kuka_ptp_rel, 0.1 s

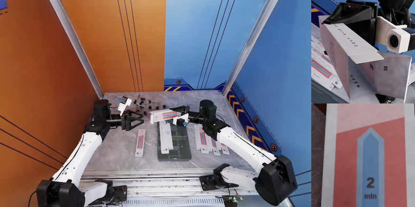R joints 20 66 47 7 -42 -66, 297 -76 292, 45 88 -17, 54 -12 83, 48. L joints -12 71 59 -11 76 -13, 251 86 334, 3 -99 -11, -81 -9 57, 79. Camera -123 35 847, 67 -4 -74, -10 -99 -3

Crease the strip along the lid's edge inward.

R: PTP_REL {A1 -0.07, A2 0.29, A3 0.19, A4 0.05, A5 0.08, A6 -0.10}
R: GRIP(36.5)
L: PTP_REL {A1 -0.06, A2 0.01, A3 0.01, A4 0.02, A5 0.03, A6 -11.57}
L: GRIP(78.7)
